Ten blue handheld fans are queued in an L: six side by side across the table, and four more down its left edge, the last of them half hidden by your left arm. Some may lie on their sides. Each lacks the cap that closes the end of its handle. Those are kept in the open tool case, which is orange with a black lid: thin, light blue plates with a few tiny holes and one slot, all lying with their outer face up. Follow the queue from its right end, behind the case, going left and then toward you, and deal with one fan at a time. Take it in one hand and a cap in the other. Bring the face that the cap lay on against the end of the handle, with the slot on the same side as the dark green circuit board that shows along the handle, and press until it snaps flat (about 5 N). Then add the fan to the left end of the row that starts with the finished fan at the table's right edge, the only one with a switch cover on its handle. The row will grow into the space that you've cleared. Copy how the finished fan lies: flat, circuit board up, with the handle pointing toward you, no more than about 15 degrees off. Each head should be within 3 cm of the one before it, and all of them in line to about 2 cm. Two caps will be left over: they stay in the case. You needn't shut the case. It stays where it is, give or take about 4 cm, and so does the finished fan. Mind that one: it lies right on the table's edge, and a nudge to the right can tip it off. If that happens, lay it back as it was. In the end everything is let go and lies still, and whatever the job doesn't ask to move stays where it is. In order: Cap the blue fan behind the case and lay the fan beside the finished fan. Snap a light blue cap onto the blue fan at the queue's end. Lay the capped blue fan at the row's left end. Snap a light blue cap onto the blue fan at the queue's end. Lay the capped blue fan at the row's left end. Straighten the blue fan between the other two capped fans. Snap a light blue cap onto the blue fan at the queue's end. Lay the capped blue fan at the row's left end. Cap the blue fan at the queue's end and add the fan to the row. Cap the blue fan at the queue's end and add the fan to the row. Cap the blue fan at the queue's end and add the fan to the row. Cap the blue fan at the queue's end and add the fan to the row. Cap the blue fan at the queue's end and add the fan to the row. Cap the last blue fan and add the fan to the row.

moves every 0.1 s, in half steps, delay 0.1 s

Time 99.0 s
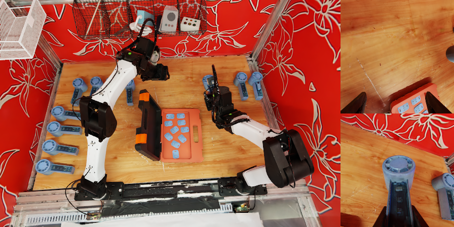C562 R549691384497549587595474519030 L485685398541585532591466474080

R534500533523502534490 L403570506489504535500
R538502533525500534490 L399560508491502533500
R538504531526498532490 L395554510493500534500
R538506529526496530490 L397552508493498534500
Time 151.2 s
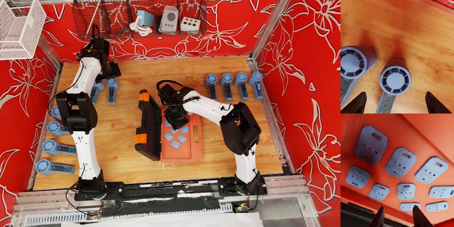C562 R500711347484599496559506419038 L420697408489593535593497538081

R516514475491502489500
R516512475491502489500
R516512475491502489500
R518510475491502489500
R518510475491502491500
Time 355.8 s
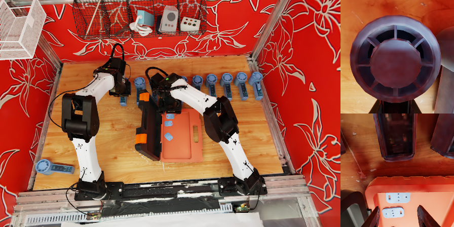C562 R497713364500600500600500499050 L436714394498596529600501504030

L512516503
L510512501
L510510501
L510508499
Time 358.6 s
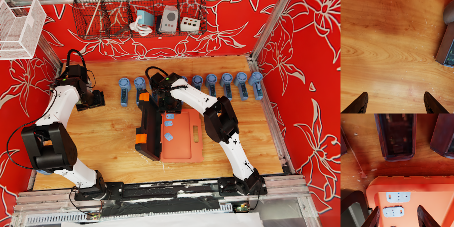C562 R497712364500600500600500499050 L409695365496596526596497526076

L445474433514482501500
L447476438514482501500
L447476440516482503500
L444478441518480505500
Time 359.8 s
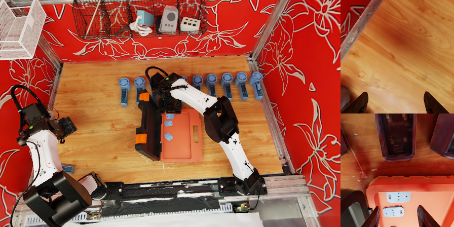C562 R497712364500600500600500499050 L382693331475589538579497561076

L440482441518472522500
L440482441518470523500
L441482439516470525500
L441480437514470527500
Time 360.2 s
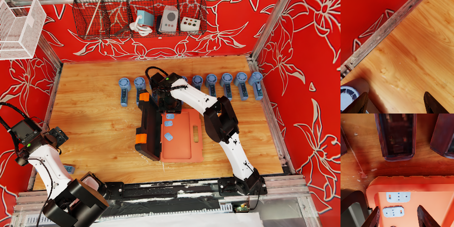C562 R497712364500600500600500499050 L373693320461584538567498574076

L441480435514468529500
L443478437512470531500
L457480457508478525500
L463484463506482523500
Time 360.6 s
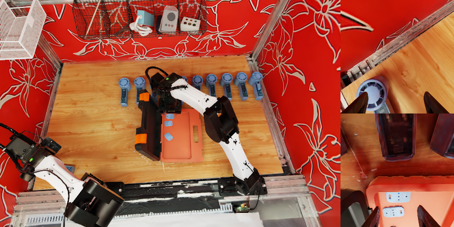C562 R497712364500600500600500499050 L366694309446577534553500585076

L466490467504484520500
L471496462505482518500
L472492468505484518500
L474488474505486518500
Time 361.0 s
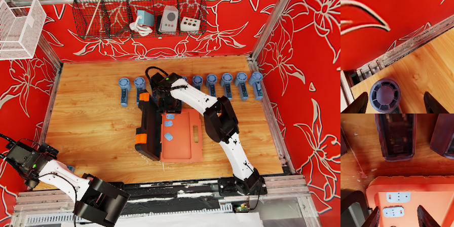C562 R497712364500600500600500499050 L363695303440574530546501589076

L476486478503490516500
L481484486501492514500
L485486491501496512500
L490492493501496510500
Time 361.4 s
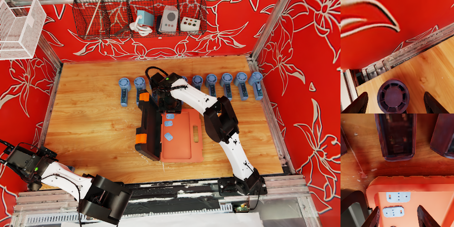C562 R497712364500600500600500499050 L361696301437572528542502591076

L494500494500498506500
L494500494500496506500
L492494493500496506500
L492492493501496508500
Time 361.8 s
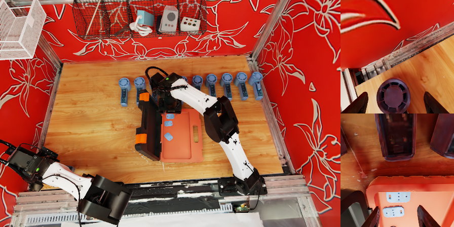C562 R497712364500600500600500499050 L361698300437573527542502591076

L490490495501496508500
L490488495501496508500
L490484495501496508500
L490484495501496508500
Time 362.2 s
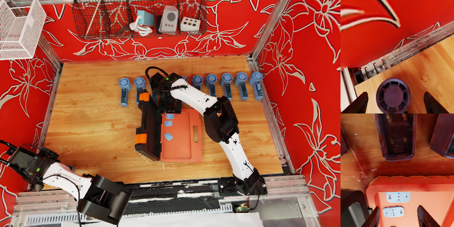C562 R497712364500600500600500499050 L362699300437573527542502591076

L490486495501498508500
L492488497502498506500
L496494498
hold
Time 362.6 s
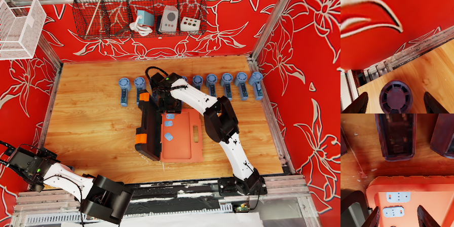C562 R497712364500600500600500499050 L360697300434570527540503591076

hold
hold
hold
R500512500 L496510502500500502500
R498524500502500500500 L492518501502498504500
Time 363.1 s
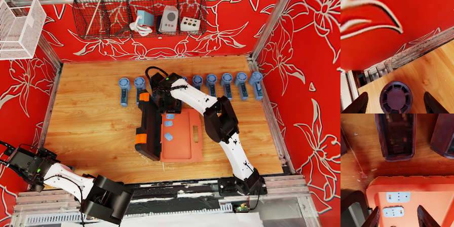C562 R497712364500600500600500499050 L360697300434570527540503591076

R498528502 L492538501
R498522504 L494548502
R495510508 L494536502
R496510506 L494528504
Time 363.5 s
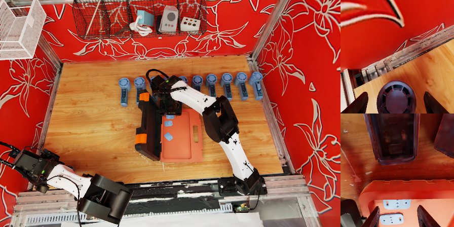C562 R498716363500600500600500499050 L360703299434570527540503592076

R498508506 L492522503
R498508504 L494524504502500502500
R500508504 L496522502
R500508502 L494514504
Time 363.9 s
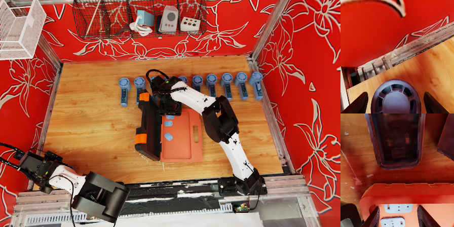C562 R497717364499600500600501499050 L360708299434570526540503592076

R500508502 L496512502
R502508500 L498514500
R502510500 L502518500500500498500
R502510500 L502518500
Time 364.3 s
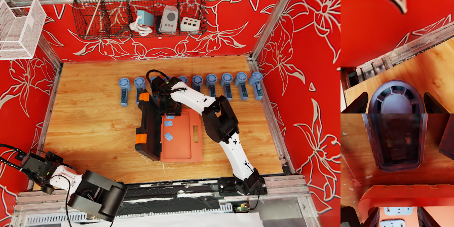C562 R498718364499600500600501499050 L360711299433569526539503592076

R500506502 L502516502
R500504502 L502510502
L500506502
hold
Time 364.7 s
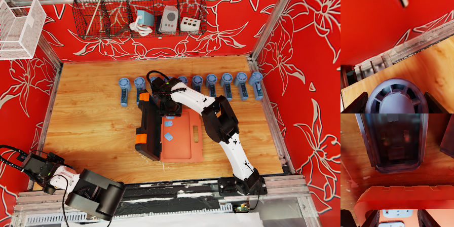C562 R498719364499600500600501499050 L360712299433570526539503592076

L502504502
L502504502
L502506500
L502504500
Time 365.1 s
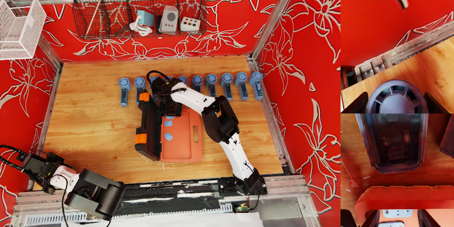C562 R498719364499600500600501499050 L360712299433570526539503592076

hold
hold
hold
R502502500498500498482 L502500500500502498460
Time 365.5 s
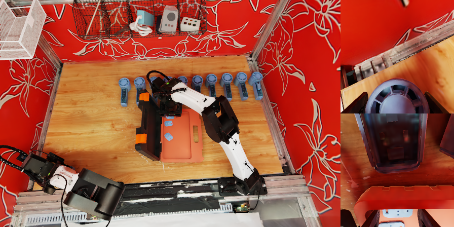C562 R498719364499600500600501499050 L360713299433570526539503592076

R502502500498500498482 L502500502500502498460
R500502500498500500490 L502500502500502498460
R498502500498500500494 L502500502500500498460
R498502500498500500494 L502500502500500498460
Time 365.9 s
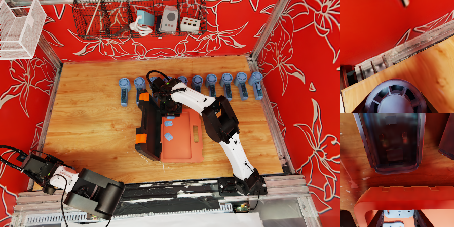C562 R498719364500600501600500499039 L360713299433570526539503592058

R498502500498500500494
R500470498498500500504 L506468500498500496490
R500438496 L510434499498500494490
R494402498505506508500 L514404501501498492490
R492378495513512519500 L516390505501498492490
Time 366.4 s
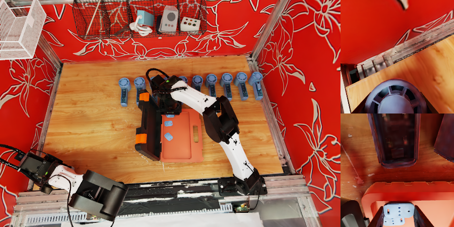C562 R497714365499600502600501499039 L360707299434571526540503592058

R491360487520516528500 L534412529501504484490
R485340487527518538500 L550434550504510478490
R481354482527516540500 L556454557504510476490
R475380482525514540500 L550464548504506478490
